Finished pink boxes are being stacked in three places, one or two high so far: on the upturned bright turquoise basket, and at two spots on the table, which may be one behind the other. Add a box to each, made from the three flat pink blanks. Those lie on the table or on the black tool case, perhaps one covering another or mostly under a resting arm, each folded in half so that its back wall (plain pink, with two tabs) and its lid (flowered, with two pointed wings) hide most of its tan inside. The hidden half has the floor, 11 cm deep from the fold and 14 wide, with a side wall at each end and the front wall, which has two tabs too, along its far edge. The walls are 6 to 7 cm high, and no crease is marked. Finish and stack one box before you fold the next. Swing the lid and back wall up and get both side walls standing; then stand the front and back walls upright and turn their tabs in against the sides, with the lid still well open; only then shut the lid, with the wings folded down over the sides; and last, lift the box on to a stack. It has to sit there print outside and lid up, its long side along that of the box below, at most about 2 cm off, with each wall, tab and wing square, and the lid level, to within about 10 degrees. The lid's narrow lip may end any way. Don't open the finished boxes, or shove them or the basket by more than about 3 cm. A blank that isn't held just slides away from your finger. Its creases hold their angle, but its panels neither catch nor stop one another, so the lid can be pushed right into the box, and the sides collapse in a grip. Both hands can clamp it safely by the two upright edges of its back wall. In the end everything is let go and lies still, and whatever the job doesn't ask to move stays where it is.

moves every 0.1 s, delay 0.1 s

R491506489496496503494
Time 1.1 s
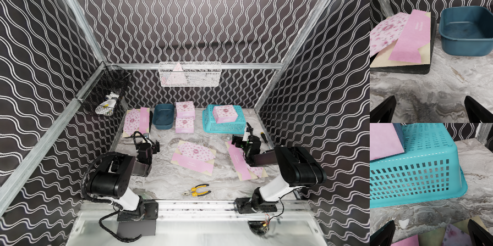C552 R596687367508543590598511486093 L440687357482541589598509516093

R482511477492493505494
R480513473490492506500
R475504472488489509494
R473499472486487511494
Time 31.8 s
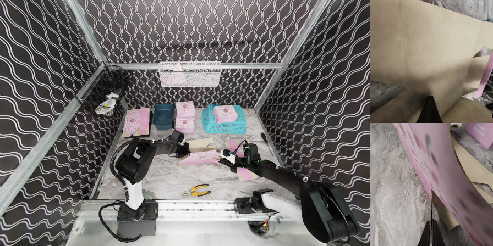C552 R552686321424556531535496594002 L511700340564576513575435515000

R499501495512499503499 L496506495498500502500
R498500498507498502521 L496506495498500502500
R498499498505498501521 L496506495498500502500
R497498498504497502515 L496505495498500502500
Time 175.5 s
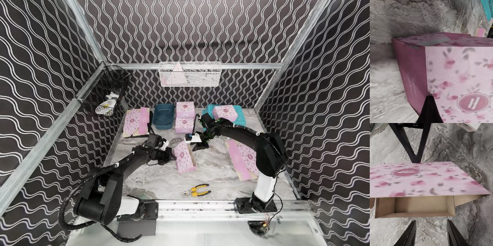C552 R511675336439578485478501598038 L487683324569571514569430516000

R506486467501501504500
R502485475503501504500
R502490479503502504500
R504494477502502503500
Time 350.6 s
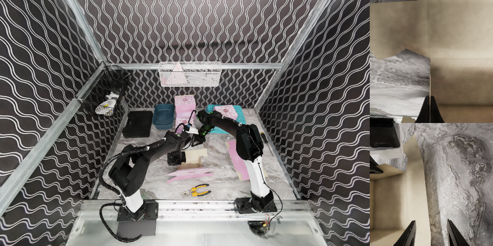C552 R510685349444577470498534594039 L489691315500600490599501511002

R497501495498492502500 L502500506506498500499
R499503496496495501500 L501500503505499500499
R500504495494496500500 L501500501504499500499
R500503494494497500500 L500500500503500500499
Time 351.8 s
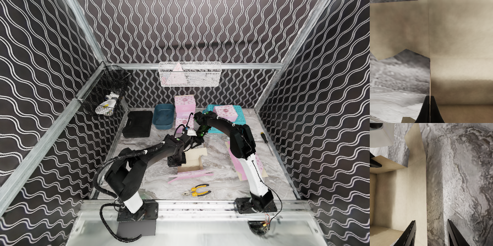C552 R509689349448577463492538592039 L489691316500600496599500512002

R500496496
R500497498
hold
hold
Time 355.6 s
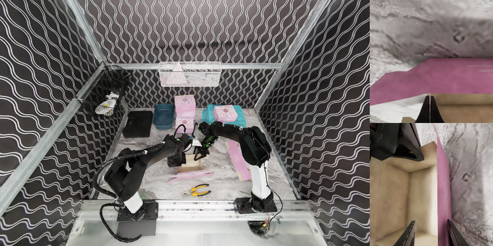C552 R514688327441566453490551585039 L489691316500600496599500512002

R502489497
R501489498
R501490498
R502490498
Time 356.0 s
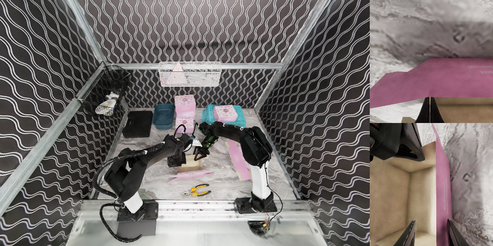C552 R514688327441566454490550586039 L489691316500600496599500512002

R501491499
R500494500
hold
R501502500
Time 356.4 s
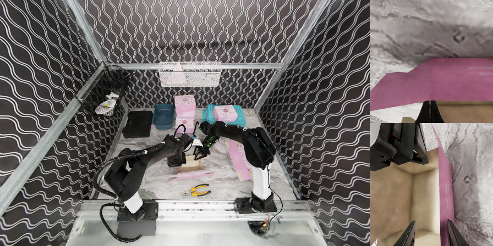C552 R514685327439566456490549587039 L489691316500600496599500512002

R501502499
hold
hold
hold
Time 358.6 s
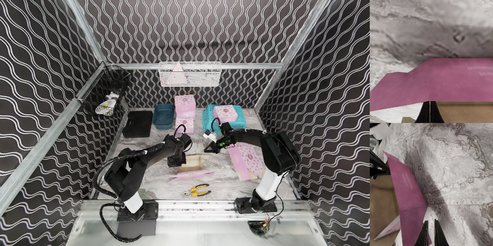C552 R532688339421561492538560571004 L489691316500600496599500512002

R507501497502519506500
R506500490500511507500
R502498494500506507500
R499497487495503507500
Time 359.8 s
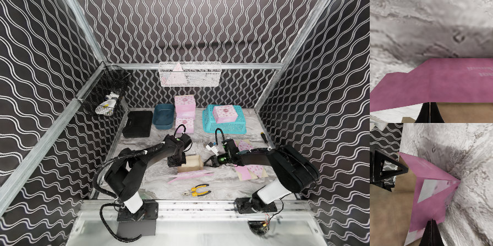C552 R527689318412547494543584533000 L489691316500600496599500512002

R488500504500504502500
R507501503498505501500
R524501502495507501500
R537501498492509501500
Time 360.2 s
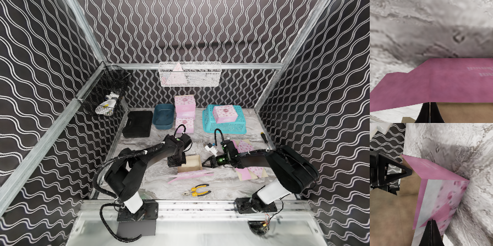C552 R526689317411545495542586528000 L489691316500600496599500512002

R529498498494506501500
R524497502495503502500 L501497515
R524498508494501502500 L501495530501501501499
R518499509496500502500 L502495528
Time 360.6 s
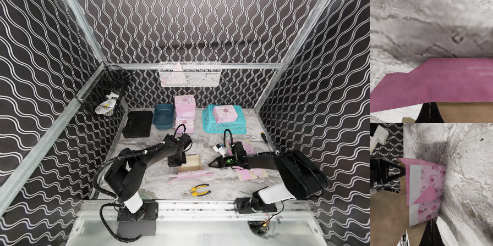C552 R537689317410544499543589514000 L490690317501600497599499512002

R520498511496500502500 L500502530
R522500507495500502500 L498507528497502503499
R529500511492503502500 L499507535497502503499
R533501514491505501500 L498507538497502503499
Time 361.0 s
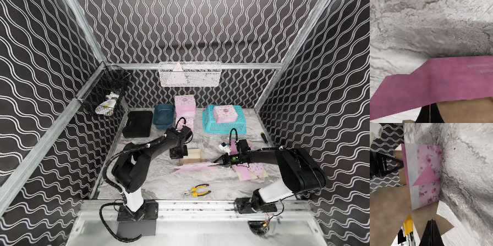C552 R545688321409542501542591505000 L492688328503600499599497512002

R520500506494503501500 L498506538497503503499
R507501496497500501500 L499507539496504503499
R498501491 L497508528496503503499
R482499495 L497510519496503503499
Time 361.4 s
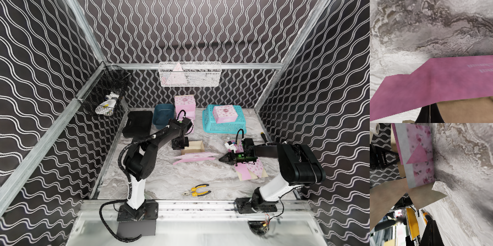C552 R553688324409541505541591496000 L494688343503600500599497511002

R467496500502497500500 L496512510495502504499
R468495504502498500500 L497511508496502503499
R478499518503501499500 L497511505496501503499
R489504528503503499500 L495510501496501503499
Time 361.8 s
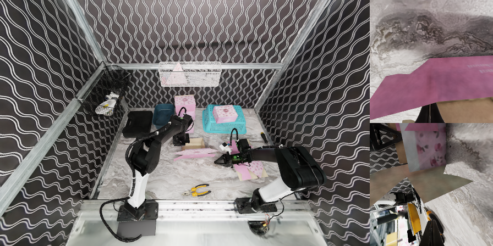C552 R544687321408539499539592497000 L495689347503600500600497509002

R494507534503501499500 L495509500496500503499
R496507539503498499500 L495510500497500503499
R494505543504494500500 L495510500497500503499
R492504540504491500500 L495511500497500503499
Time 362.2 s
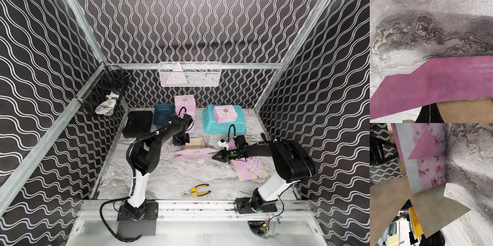C552 R542688330408539500539592496000 L495688348502600499600498509002

R486504535503490500500 L496509500497500502499
R481504528502489499500 L496506500
R474504520501488499500 L498501500
R467504514500487500500
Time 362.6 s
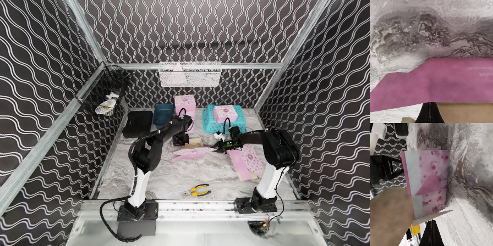C552 R539688344408539494539592501000 L494691348500600496600500509002

R470505506500490500500
R476506501500493500500
R485506499500496499500
R488506502
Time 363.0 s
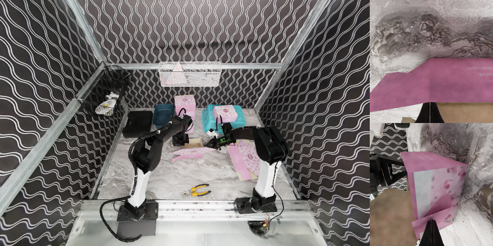C552 R531688346409539485539592505000 L494691348500600496600500509002

R505502504
R518499505501500500500
R522498504
R517492506501501500500
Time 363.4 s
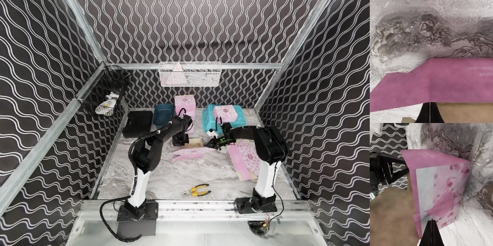C552 R533687345409539485539592504000 L494691348500600496600500509002

R506486505
R499482506502498501500
R497479507504498502500
R498480507504498502500
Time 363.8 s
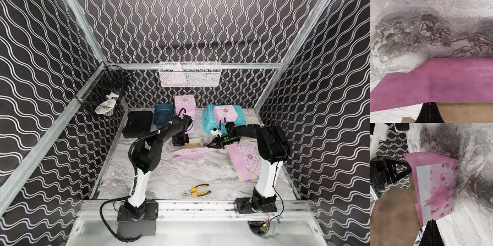C552 R537685347409539486539592501000 L494691348500600496600500509002

R499482506504499502500
R498483506504499502500
R498483506505499501500
R498483507505499501500
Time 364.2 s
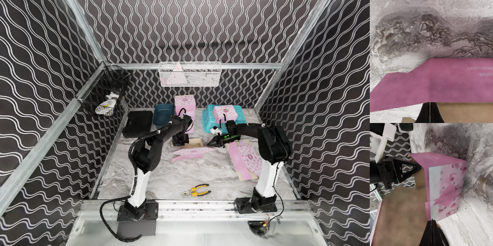C552 R536681348409538485538592500000 L494691348500600496600500509002

R498484508505499501500
R498487506504499501500
R499491505504499501500
R499492504504499501500
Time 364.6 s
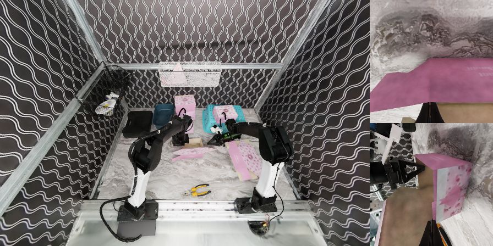C552 R536679348409538485538592501000 L494691348500600496600500509002

R499492505505499501500
R499493505505499501500
R499493505505499501500
R499495503503499501500
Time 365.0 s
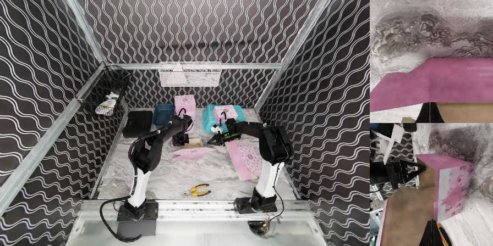C552 R536678349409538486538592502000 L494691348500600496600500509002

R499498502
hold
hold
hold
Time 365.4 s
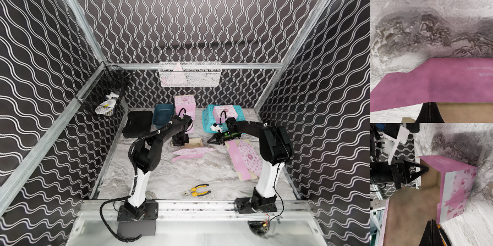C552 R536677350408538486537593505000 L494691348500600496600500509002

hold
R497487502499502501500 L500500500500500500529
R495472504499503503500 L500500500500500500529
R493462505499504504500 L500500500500500500521
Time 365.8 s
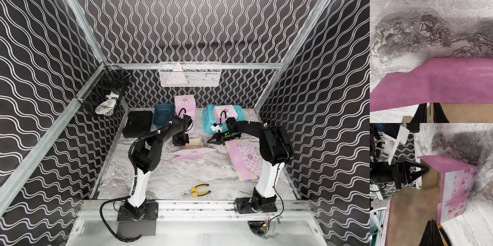C552 R536676350408537486537593504000 L494691348500600496600500509020

R489464508501504495500 L499494500500500500505
R486475510501504485500 L498488499
R483484509501503479500 L496474500
R485491507499503477500 L493462499499500500500
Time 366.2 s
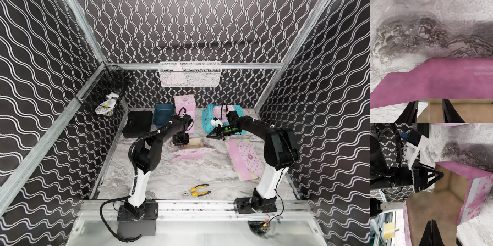C552 R533664353409540490540592507000 L494690348501600497600500509034

R489495506498504476500 L490452499499500499500
R488501505499505473500 L493459505499500493500
R483508504499506470500 L497468509499500487500
R480517500499506467500 L492481513503504484489
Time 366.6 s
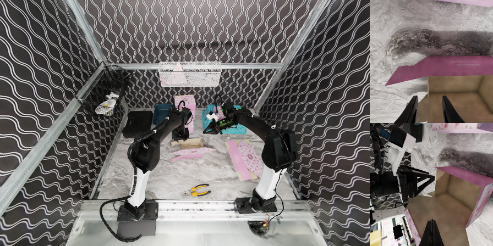C552 R526657355418557492556582511000 L494678352505600500599495510034

R481524499498507465500 L487490516507509483489
R486532500498508464500 L484495513512512483482
R490536500498508463500 L484494513516514483488
R496541500500508463500 L487491514519516482482
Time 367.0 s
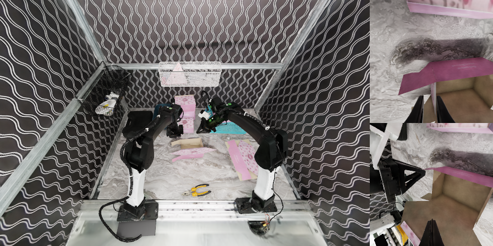C552 R517656354436576494575564513000 L488678356519598501598481506016

R499545501501508463500 L490489517521517481489
R504548499501507463500 L493491519522516481500
R505549500502507464500 L495493518522516481500
R506553501503506467500 L499492517521515482500
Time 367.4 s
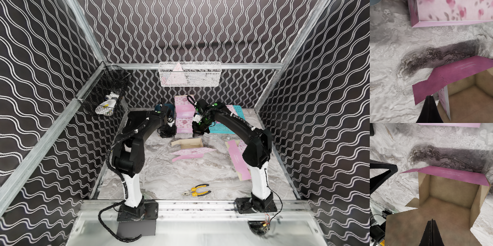C552 R511666352464593495592536512000 L482679359537592512593464489000

R507557502503506469500 L501490515520514483500
R507558504504506472500 L502488513519513485500
R504559506504505478500 L501488512519512485500
R501558506504505484500 L500488511519512485500
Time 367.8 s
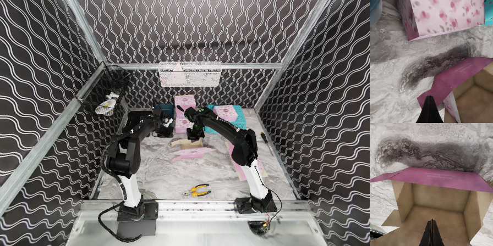C552 R510680350486599495598515511000 L480681363551584519585454475000

R499551507504504489500 L499488510518511486500
R503550504504504491500 L501498509518512485500
R505548502503503493500 L504506508519513484500
R507541501503503493500 L505509505516512486500
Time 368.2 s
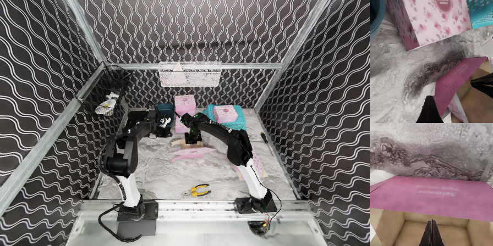C552 R510690350490599496599510511000 L479682365561576523578448465000

R505530503504503495500 L505512502513510488500
R503523504504503496500 L504513500510508490500
R504521502504503495500 L503514496507507491500
R505518501503502495500 L502513496506505492500
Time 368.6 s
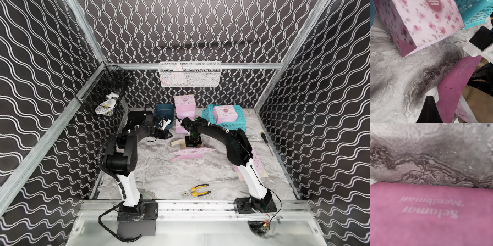C552 R510696350491600496599509510000 L479686365570567525570445454000

R506516501503502495500 L501511496505504493500
R506515501503502495500 L501510496504504494500
R507515500503502495500 L501510496504504494500
R507514500503502495500 L501510495504504494500
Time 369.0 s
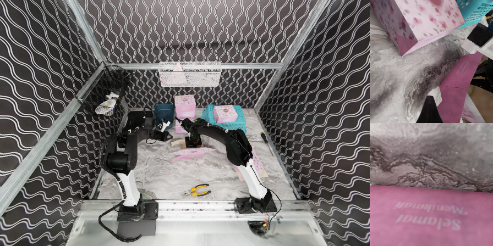C552 R511698350491600496599509510000 L479688365573563526566443451000

R507512500503502495500 L500511493503503495500
R506509502503502495500 L501508495502503495500
R505508502503502495500 L501505496502502496500
R506508502503502495500 L501503497502502497500
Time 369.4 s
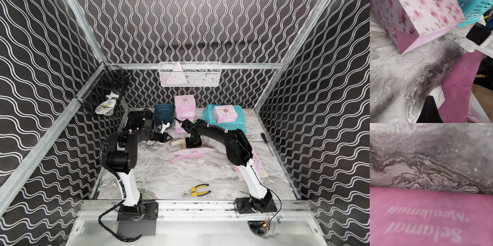C552 R511700349491600496599509510000 L479690364575561526564442450000

R505507502503502495500 L501503497501502497500
R505507501503502496500 L501503496501502497500
R504506500502502497500 L501503496501502497500
R504506500501501497500 L500504496500502497500
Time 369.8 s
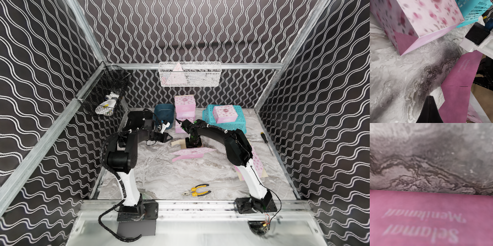C552 R511700350493600498599507509000 L479690364576560526563442449000

R504506500 L500503497
R504506499 L500501499
R504506500 L501500499
R504505499
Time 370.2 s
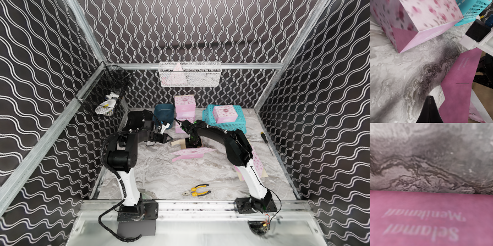C552 R511700350494600500599506509000 L479691363577559525561441448000

R503505499
R503505499
R502505500 L502500489497501497500
R501505500 L504500479494502492500
R501505500 L506500469489501489500
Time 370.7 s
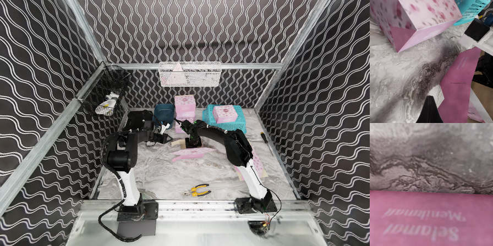C552 R511700350494600500599506509000 L479692362578558523560439448000

R500505500 L508495466487499488500
R500505500 L516490470485497488500
R500505500 L524484476485495488500
R500505501 L531480488486494489500
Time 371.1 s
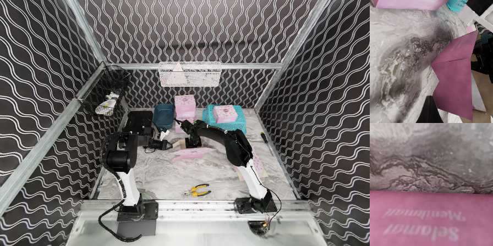C552 R511700350495600500599505509000 L481696350583553515554426461000

R500505500 L537480494486494490500
R500505500 L532482499489494491500
R500505500 L524483502492494492500
R500505500 L515484503496495494500
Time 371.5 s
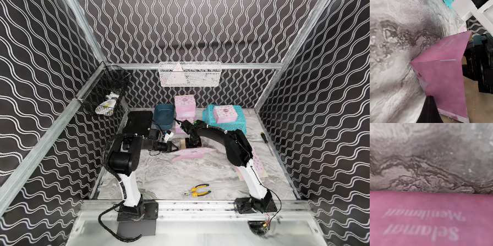C552 R511700350495600500599505509000 L491695345587548511549417474000

R500505500 L510485505499496496500
R500505500 L493485499497495496500
R500505500 L478484492494493496500
R500505500 L466484487491492495500
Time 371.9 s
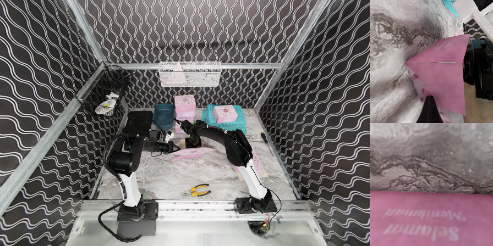C552 R511700350495600500599505509000 L492694344588546512547414481000

R500505500 L471485491493493496500
R500505500 L474487483492495495500
R500505500 L477489473491497494500
R500505500 L473488466489497493500
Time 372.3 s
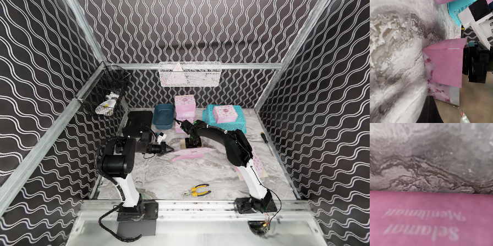C552 R511700350495600500599505509000 L481692342589543516545411493000

R500505500 L479488475492497495500
R500505500 L488489469493498496500
R500505500 L495491460493498497500
R500505500 L496492458493497497500
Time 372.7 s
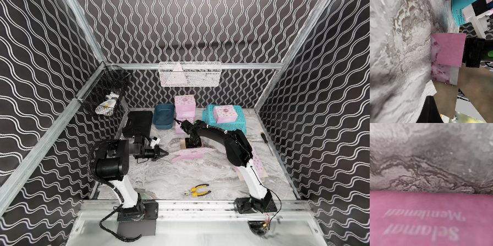C552 R511700350495600500599505509000 L474691334590541517541409503000

R500505500 L502491459495498498500
R500505500 L509492460
R500505500 L513492464
R500505500 L524490484
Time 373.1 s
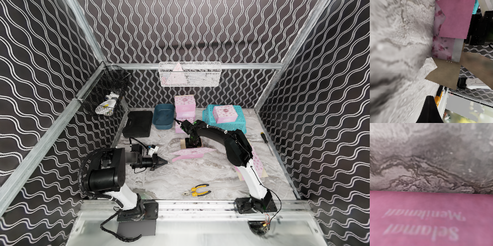C552 R511700350495600500599505509000 L474691319590541516539409510000

R500505500 L534488504
R500505501 L530489513
R500505501 L516494523501496500500
R500505500 L503500529500494501500
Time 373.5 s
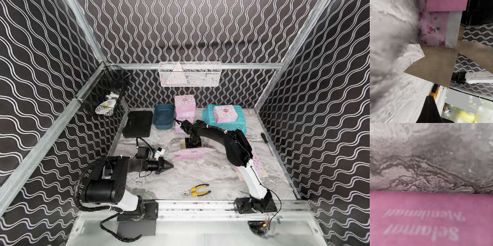C552 R511700350495600500600505509000 L484689315592539512538408508000

R501505500 L497503533500497501500
R501505500 L495503536500500501500
R501505500 L496500541502504501500
R501505500 L497498540502507501500
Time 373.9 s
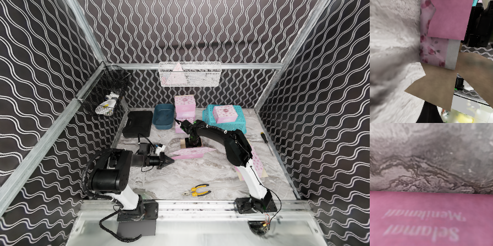C552 R511700350495600500600505509000 L484690325591538513537408509000

R501505500 L505498536501509500500
R501505500 L511497531499510500500
R501505500 L520497522498511500500
R501505500 L528497517497511500500
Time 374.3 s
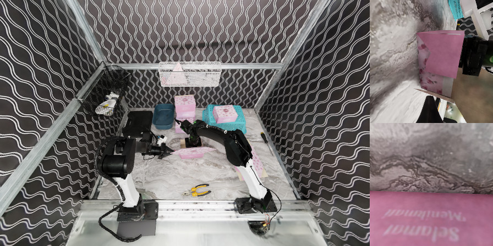C552 R511700350495600500600505509000 L485690339592538508538408503000

R501505500 L527497509497509499500
R501505500 L523497504497506499500
R501505500 L514497502497503500500
R501505500 L510497503497501500500
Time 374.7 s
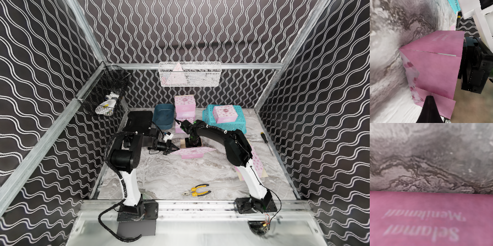C552 R511700350495600500600505509000 L492691342592538499538408499000

R501505500 L494496497497498500500
R501505500 L479497489497496500500
R501505500 L471498482498495500500
R501505500 L470492474499491499500
